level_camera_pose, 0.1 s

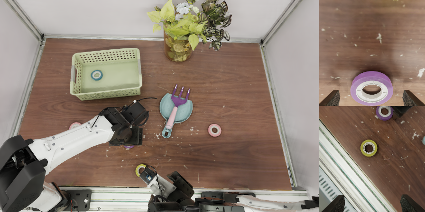R 15 612 -15, -36 87 32, 66 -1 76, 66. L -117 751 158, 1 100 1, 100 -1 2, 77. Camera 777, 1 93 38, 100 -1 0
R504653246464587532566499576066 L471688290501600501600499502077

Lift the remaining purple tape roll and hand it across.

R504653246464587533566499575065 L471690289500600500600500502078
